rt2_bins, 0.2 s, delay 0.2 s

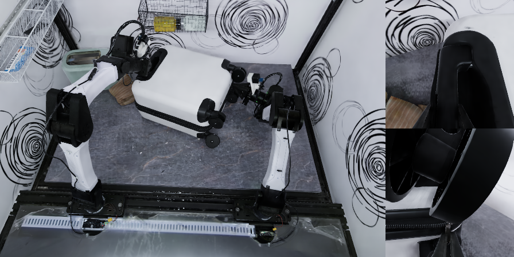R 528 -222 100, 43 90 7, 90 -44 1, 6. L 542 165 202, 71 -28 -64, -37 -93 0, 29. Camera -176 -43 894, 51 0 -86, 3 -100 2

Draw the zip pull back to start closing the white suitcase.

0 124 130 128 128 129 129 253 128 128 128 128 128 128 193
